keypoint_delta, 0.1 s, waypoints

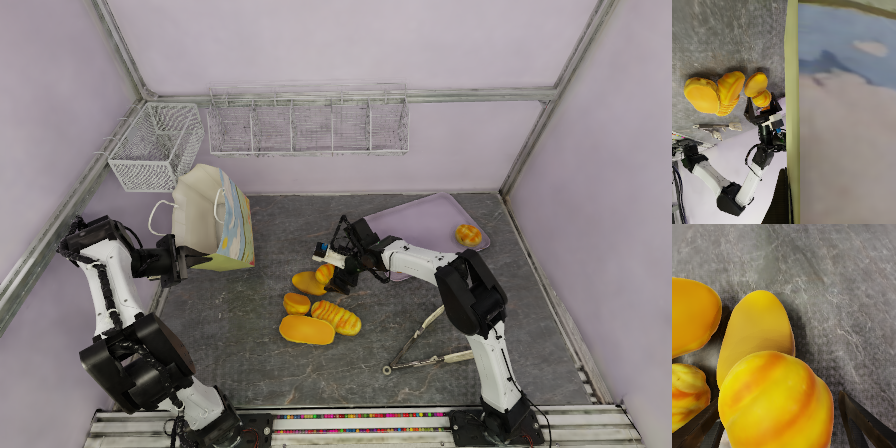R -17 843 507, -63 76 12, 19 0 98, 90. L -301 627 420, 65 60 47, -25 -42 87, 2. Camera 881, 0 77 64, 100 0 0

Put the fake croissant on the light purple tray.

R500503498500500497503500506 L499500499502502498499498505
